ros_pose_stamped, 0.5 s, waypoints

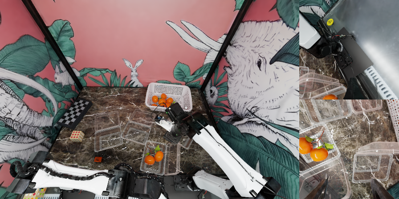R 202 -182 203, 25 13 -96, 81 -57 14, 69. L -49 -134 169, -12 -71 -69, -78 50 -38, 0. Camera -52 -59 798, 64 -1 -77, 0 -100 1
right_pose: {position: {x: 0.2024, y: -0.1822, z: 0.2034}, orientation: {x: 0.875, y: 0.463, z: 0.144, w: 0.002}}
right_gripper: {position: 0.0693}
left_pose: {position: {x: -0.0489, y: -0.1345, z: 0.1687}, orientation: {x: 0.382, y: -0.837, z: 0.325, w: 0.218}}
left_gripper: {position: 0.0000}

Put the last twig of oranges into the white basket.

right_pose: {position: {x: 0.1303, y: -0.1305, z: 0.1091}, orientation: {x: 0.807, y: 0.586, z: 0.024, w: 0.070}}
right_gripper: {position: 0.0700}
left_pose: {position: {x: -0.0465, y: -0.1325, z: 0.1705}, orientation: {x: 0.375, y: -0.841, z: 0.327, w: 0.212}}
